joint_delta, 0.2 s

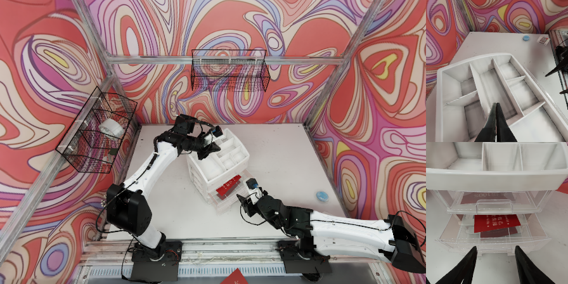R joints 69 55 27 -4 31 16, 188 -57 162, 74 50 -45, 56 -83 1, 56. L joints -22 92 85 -43 42 44, 341 51 265, 21 -80 -56, -98 -20 -7, 0. Camera -123 75 879, 63 -1 -77, -1 -100 0

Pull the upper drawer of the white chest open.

R435608533605436452499 L505513487474467500500
